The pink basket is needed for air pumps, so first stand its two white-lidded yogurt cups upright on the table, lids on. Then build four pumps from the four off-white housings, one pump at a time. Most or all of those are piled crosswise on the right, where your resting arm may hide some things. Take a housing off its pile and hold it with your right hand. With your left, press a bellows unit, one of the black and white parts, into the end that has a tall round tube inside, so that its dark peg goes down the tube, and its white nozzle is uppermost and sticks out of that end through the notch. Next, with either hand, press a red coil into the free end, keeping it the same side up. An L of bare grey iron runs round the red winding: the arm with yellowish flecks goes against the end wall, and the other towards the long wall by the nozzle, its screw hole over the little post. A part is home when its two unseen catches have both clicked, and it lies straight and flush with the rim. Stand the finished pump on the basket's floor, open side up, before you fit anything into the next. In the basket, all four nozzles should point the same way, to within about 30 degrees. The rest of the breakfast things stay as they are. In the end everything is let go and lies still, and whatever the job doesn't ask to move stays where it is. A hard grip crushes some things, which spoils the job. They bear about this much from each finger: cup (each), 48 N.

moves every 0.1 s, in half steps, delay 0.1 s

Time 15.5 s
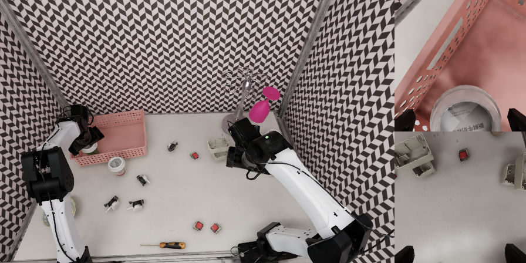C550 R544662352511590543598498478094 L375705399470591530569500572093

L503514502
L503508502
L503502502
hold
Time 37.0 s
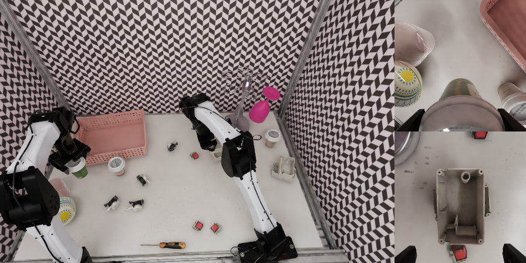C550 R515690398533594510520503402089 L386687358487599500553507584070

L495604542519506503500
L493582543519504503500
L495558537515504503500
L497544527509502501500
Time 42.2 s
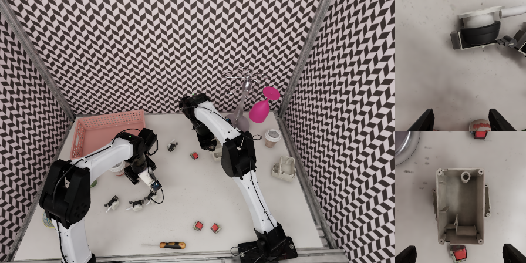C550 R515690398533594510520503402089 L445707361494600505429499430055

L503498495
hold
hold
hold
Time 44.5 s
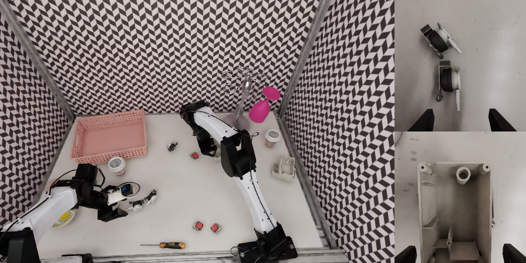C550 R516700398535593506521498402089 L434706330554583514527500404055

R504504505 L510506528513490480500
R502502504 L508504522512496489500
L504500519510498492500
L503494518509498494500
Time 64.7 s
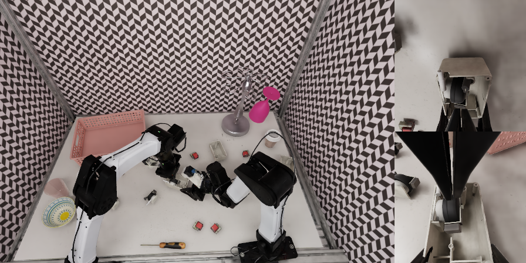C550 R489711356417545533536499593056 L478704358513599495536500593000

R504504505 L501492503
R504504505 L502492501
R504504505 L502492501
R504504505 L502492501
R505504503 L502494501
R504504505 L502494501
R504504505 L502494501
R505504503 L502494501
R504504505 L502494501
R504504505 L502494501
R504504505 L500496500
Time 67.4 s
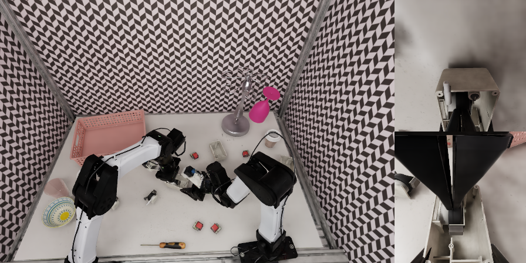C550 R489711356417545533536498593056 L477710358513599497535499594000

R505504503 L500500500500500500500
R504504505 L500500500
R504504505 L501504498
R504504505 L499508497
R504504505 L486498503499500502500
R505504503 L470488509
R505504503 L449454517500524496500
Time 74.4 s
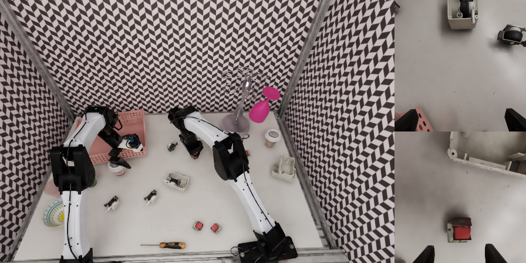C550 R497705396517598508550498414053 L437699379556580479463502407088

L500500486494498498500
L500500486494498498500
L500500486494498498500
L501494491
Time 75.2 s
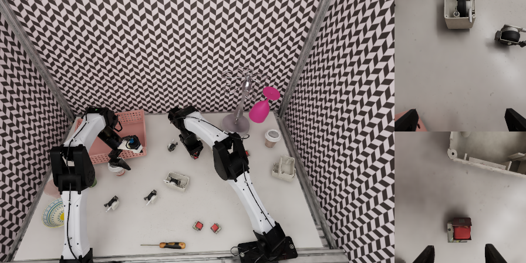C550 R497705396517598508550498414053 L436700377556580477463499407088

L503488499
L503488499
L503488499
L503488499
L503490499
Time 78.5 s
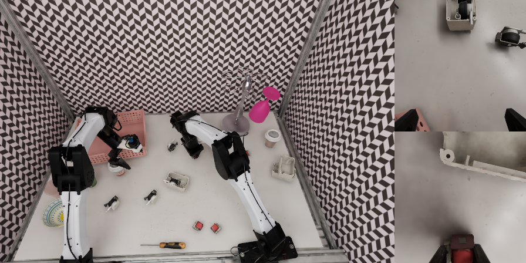C550 R499713397517598508549499413028 L437699378557579479464501407088

R502504497498500499473 L500500496
R503504495498500499473
R502488497
R502472497
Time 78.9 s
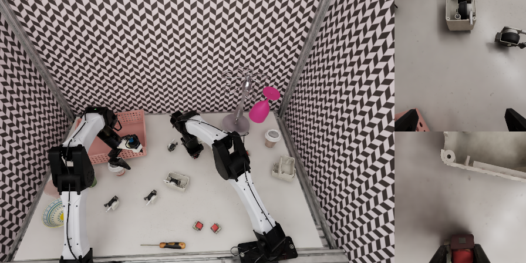C550 R499712397516598509549499413028 L437699377557579478464501407088

R499426483495478497490
R494384472491456496490
R487354454491426496490
R486342434489402495490
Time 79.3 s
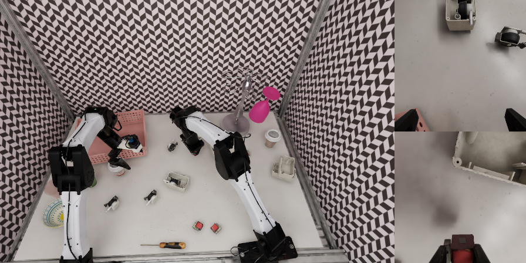C550 R498703397516598510557499418028 L437699377557579478464501407088

R483370413488386492490
R478400409488378492490
R478450412480374490490
R478490419472374484490
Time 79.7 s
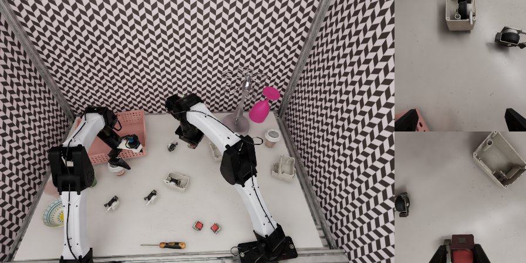C550 R496679387511598517590497457028 L437699377557579478464501407088

R472516425470374483490
R472524422470372483490
R469530418468372487490
R468528420469370492490
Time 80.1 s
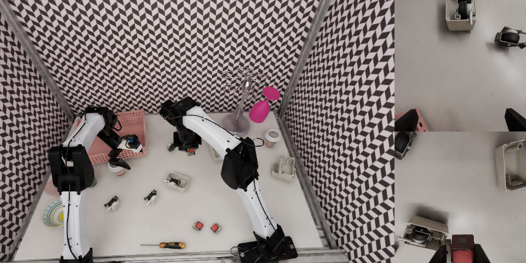C550 R494679379512599512599487507028 L437699377557579478464501407088

R466546423466372494490
R465566425463372495490
R463578436468386498490
R463582443472398503490
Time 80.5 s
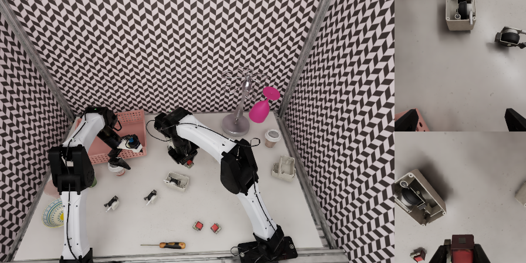C550 R490687367515599503571487570028 L437699377557579478464501407088

R467568459480424509490
R469550475485448512490
R471534486491468513490
R473526490495482511490
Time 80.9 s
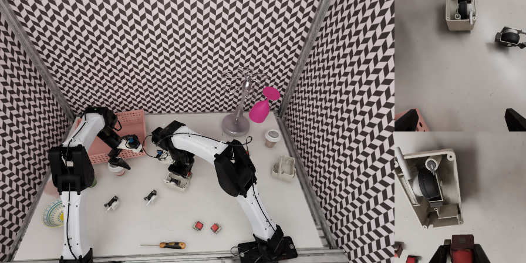C550 R489697361517598499543494590028 L437699377557579478464501407088

R479518489495488508490
R480512487495492508490
R481506485495494508490
R485506483494496506490
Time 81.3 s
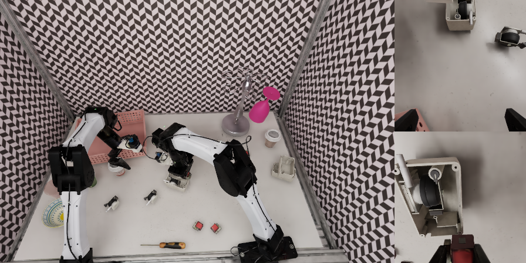C550 R488699362515599500538494592028 L437699377557579478464501407088

R485504483494496506490
R485504483492496505490
R486504484492496505490
R490502489495498504490
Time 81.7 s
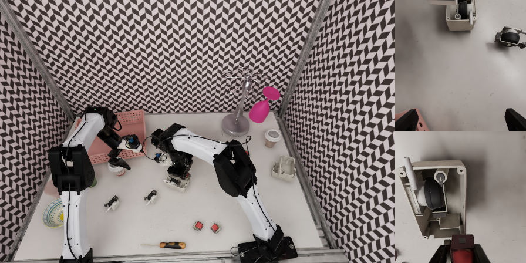C550 R487700361513599499536496593028 L437699377557579478464501407088

R496502495
hold
hold
hold
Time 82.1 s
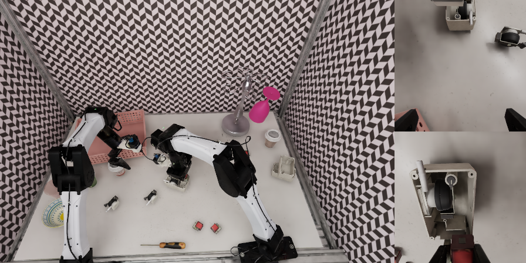C550 R486700360511599498536498593028 L437699377557579478464501407088

hold
R496500495501498498490
R489500491499496497490
R489500491
R493500496
hold
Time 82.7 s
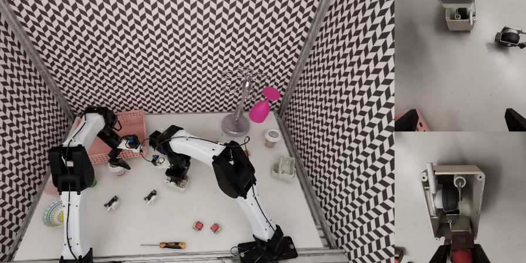C550 R485700359511599498534498594028 L437699377557579478464501407088

R500500504
R500500504
R500500504
R500502504
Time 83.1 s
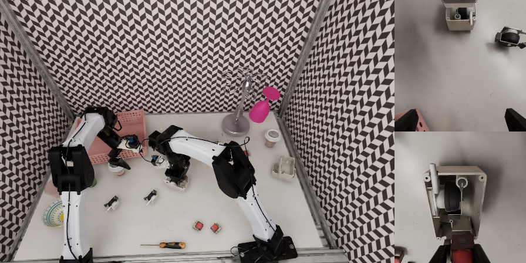C550 R484699359511599498534498594028 L437699377557579478464501407088

R502506501
R504510500
R504512500
R502510501
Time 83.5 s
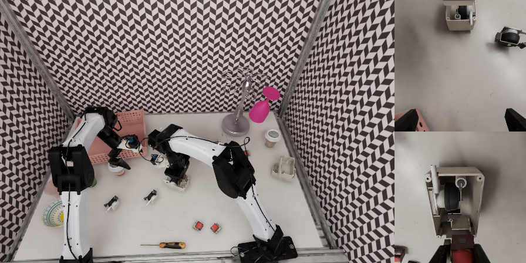C550 R484699359511599498534498594028 L437699377557579478464501407088

R502506501
hold
hold
hold
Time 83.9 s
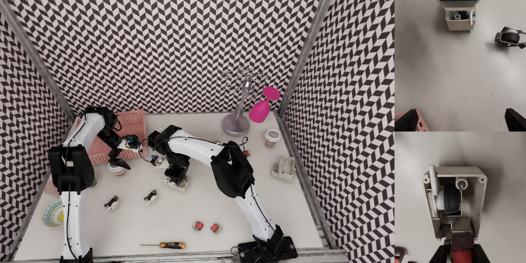C550 R484700359512599497534499594028 L437699377557579478464501407088

R500510500
R501520503497500498490
R501528503
R500536500496500495490
R499532502
R499526502
R499518502
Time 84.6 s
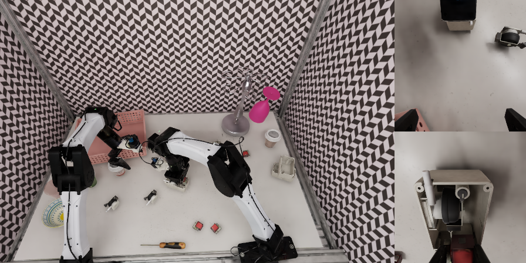C550 R484704359514599495534499594028 L437699377557579478464501407088

R500514500
R502512497
R504512498
R504510498
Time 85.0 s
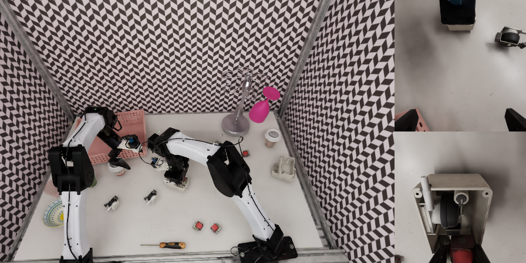C550 R484705359514599496534499594028 L437699377557579478464501407088

R501506498
R500504500
hold
hold
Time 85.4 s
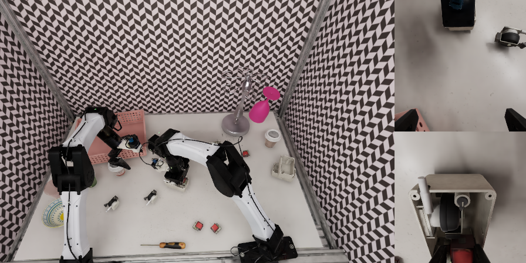C550 R484706359514599496534499594028 L437699377557579478464501407088

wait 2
R496500502
R492500505502500501490
R490502505
R488500507
R487502509
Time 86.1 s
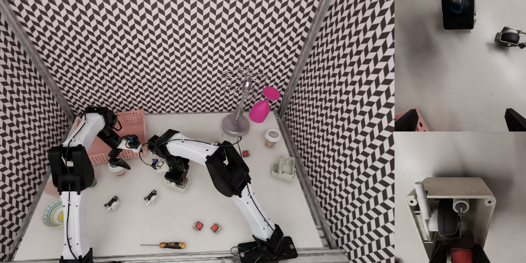C550 R484706359515599495534500594028 L437699377557579478464501407088

R489504510
R489504510510502518490
R490504508514502533490
R491502506520502544490
R485504512520500551490
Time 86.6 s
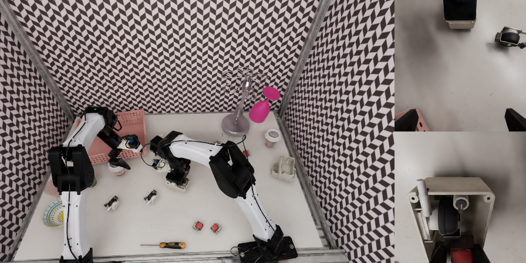C550 R485706358509600499534498594028 L437699377557579478464501407088

R483516515516500546490
R485528512511500538490
R505560496499500513490
R526590479485498493490
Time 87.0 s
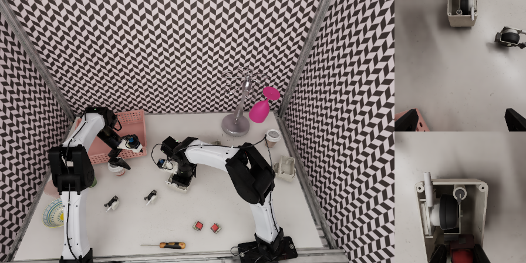C550 R487706357491599506535498594028 L437699377557579478464501407088

R548616459477498476490
R571640441468500465490
R500500500500500500490
R500500500
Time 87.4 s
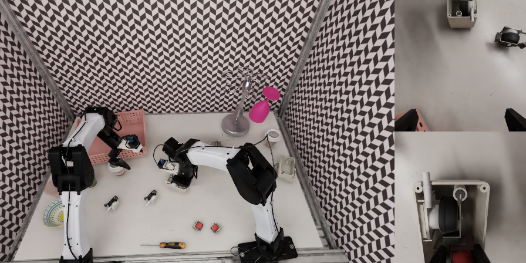C550 R486708358487599507535498594029 L437699377557579478464501407088

R496496502
hold
R498498503498500499514
R498498503498500499505
R498498503
R494492506
R490488508
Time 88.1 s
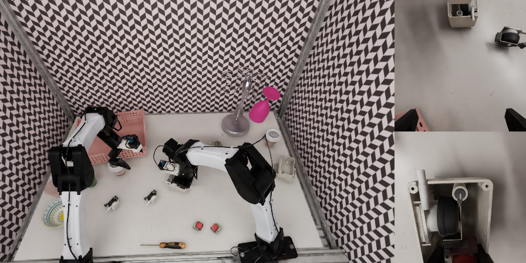C550 R487709357489599505535499594033 L437699377557579478464501407088

R490488508
R490488508
R495476504
R499464502
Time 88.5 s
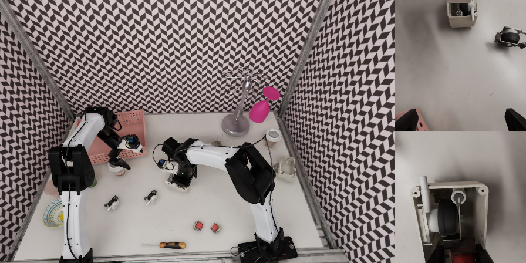C550 R486708358488599506535499594033 L437699377557579478464501407088

R504440500502504501500
R513420501504506500500
R558408502514524497500 L518502490
R602398504525542495500 L535504482
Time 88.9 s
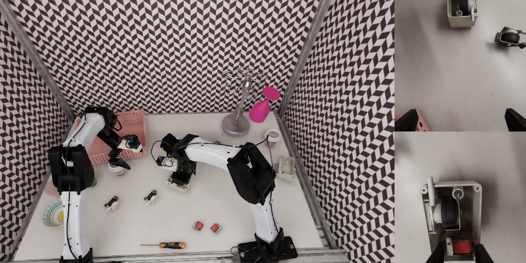C550 R486702358489599506535499594033 L437699377557579478464500407088

R643396507535562494500 L579506465
R667408507540572493500 L623508465506500499500
R674432510544578495540 L659514471516498498500
R679450513547582497540 L675520494529494495500
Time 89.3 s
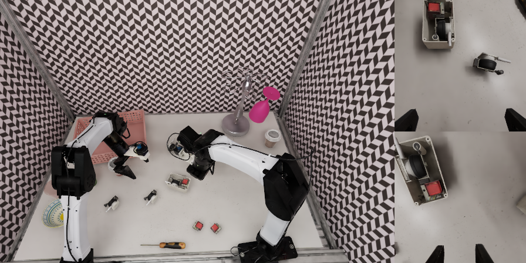C550 R506686358493597523558485580042 L448699363554577466462487409088

R682470517553582503536 L667528510533490493500
R678480522559582507516 L660526525535486489500
R675484527565578513508 L623526546535484487500
R669482533571576519500 L594526558533486486500
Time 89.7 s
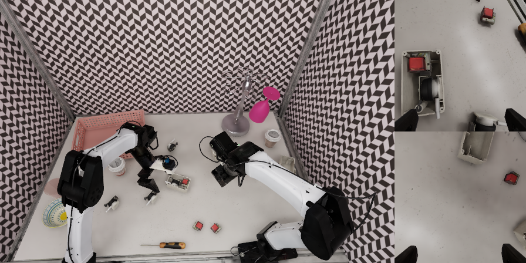C550 R535683356507590543583471547087 L471701351550579464460485410088

R667478536575570524500 L561526568531488485500
R664474537577566528500 L542528572532490483500
R660472539579556529500 L535524568530494483500
R653472539580546530500 L533518564530496483500
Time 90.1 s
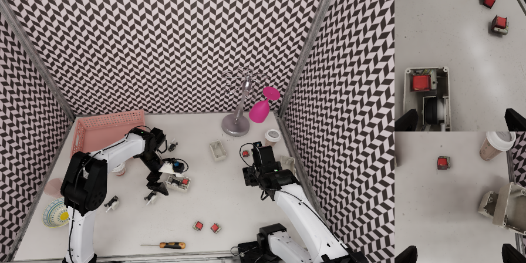C550 R565684356522575563596473498088 L477704350551580468463486408088

R623482541575528527500 L533510564530496483500
R598486544571514522500 L532510561529498485500
R545490545556496512500 L531510558527498484500
R511488545544488502500 L531508558527498484500
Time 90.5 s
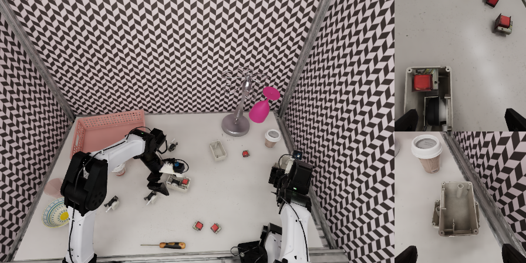C550 R589689355533560573593493465088 L477705351551580469464487408088

R494482539534486496500 L530508557526498486500
R495484530527490491500 L527508551525498487500
R499482521522494492500 L523508546521500490500
R499482516517496492500 L518508538518500490500
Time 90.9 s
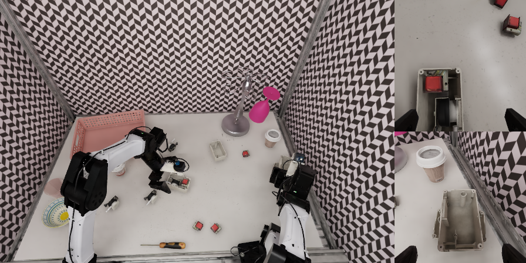C550 R590691358528553580595498468088 L479705354554580473465493407088

R501480513516498494500 L514508530514500493500
R501482510513498494500 L513506525512500493500
R500486507510498495500 L508506517508500495500
R498488506510498495500 L503504509
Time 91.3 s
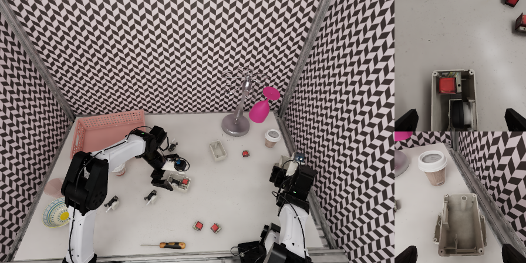C550 R590690359528551582595498469088 L481706358557579478465499406088

R498490506509498497500 L501502503
R500490504507500497500
R500492504
R501494503
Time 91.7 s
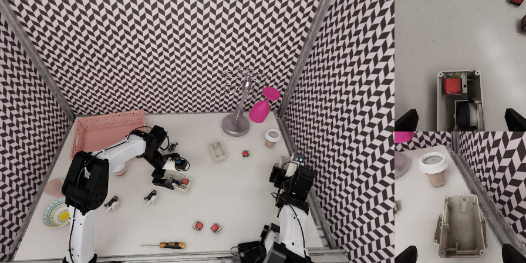C550 R590690360528548583595498469088 L481706359558579479465501406088

hold
hold
R501504498
R502508497502500501500
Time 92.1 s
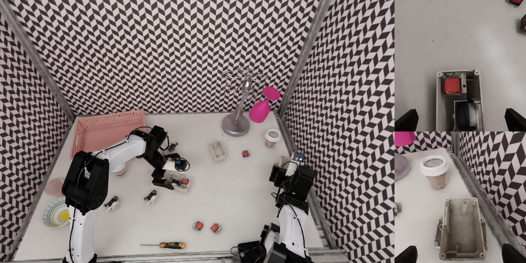C550 R590689360528547583595498469088 L481706359557579479465501406088

R503510495
R503508495
hold
R504496500
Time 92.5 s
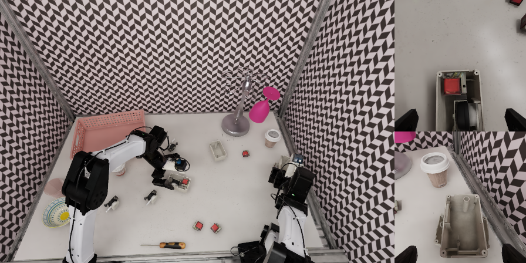C550 R589691360527548584595498470088 L481706359557579479465501406088

hold
hold
hold
hold
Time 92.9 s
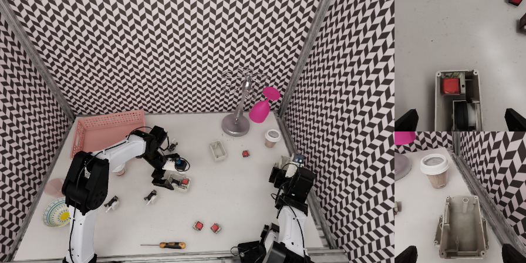C550 R590691360527547584595498470088 L481706358557579478465500406088

hold
hold
L508506503502498501500
L515512503502494501500
L519526503502494501500
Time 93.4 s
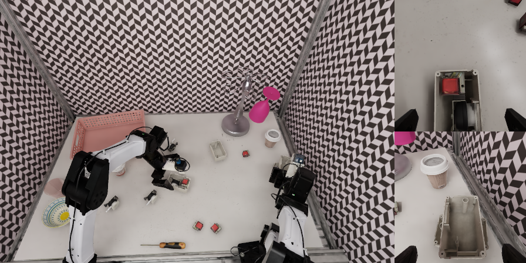C550 R590691360527547584595499470088 L481707358557579478465500406088

L520536506503494499500
L520538506
L519538507
L516536508
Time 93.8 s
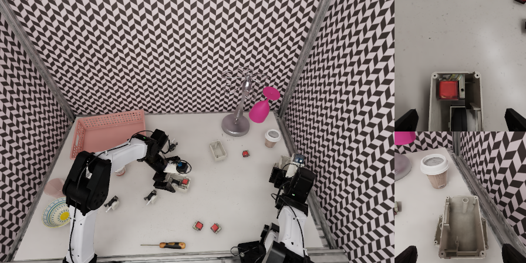C550 R590691360527547584595498470088 L482710358558579479468499405088

L516532508
L515524507
L513516506
L510512507
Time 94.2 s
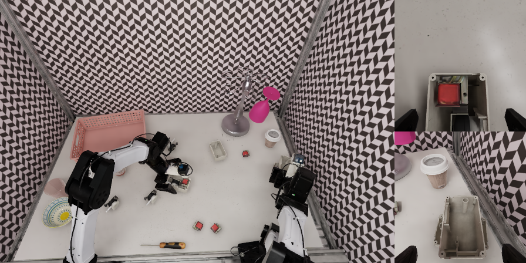C550 R590691360527547584595498470088 L483714358558579480468499405088

L508510505
L508510503
L508510503
L506510502
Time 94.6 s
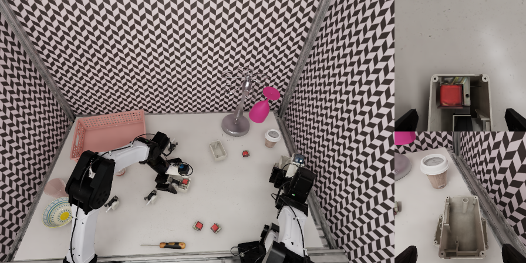C550 R590691360527547584595498470088 L484714358558579480468500405088

L503508502
L501506503
L498502503
hold
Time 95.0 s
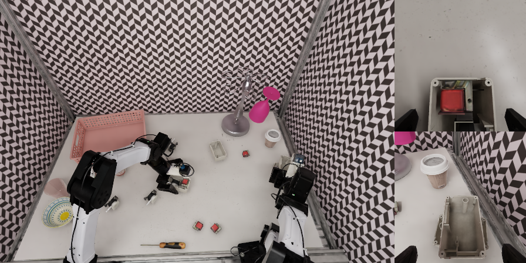C550 R590691360527547584595498470088 L484715358558579480468500405088

hold
R505508503 L497500501501500503460
R510518507 L499500502501500503460
R510528511 L499500502500500500460
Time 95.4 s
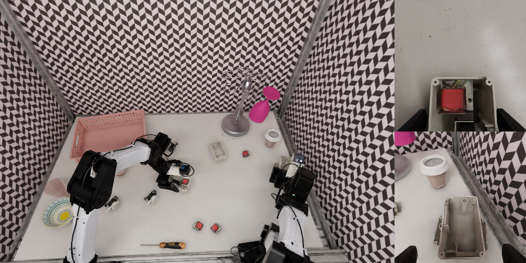C550 R590690360528546584595498470088 L484715358558579481468500405069

R506542513 L499500502500500500460
R500542512 L500500500500500500460
R498534511 L500500500500500500460
R496522509 L500482500
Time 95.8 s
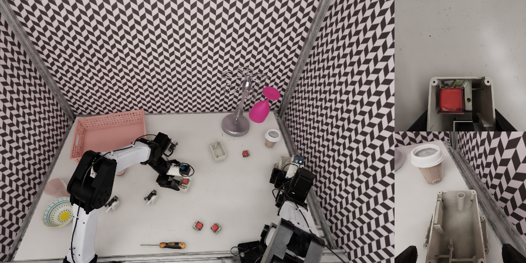C550 R592698362528550582595499469088 L484715358558579481468500405055

R498514511507500497500 L500466500
R497510505 L486426515498490506490
R494510501 L474386529497480512490
R492508497 L449354557497458519490
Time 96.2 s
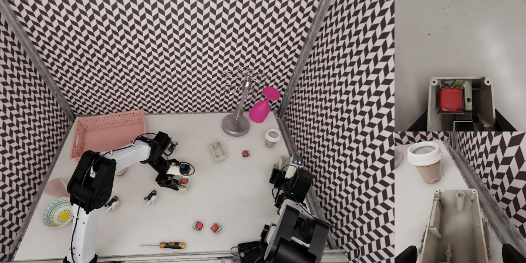C550 R593699363528547583595498469088 L483713359555581480469497405055

R491510496 L426342571494440527490
R490516493 L395346582491422532490
R488518492 L382354583492412535490
R490516493 L376388585490402534490
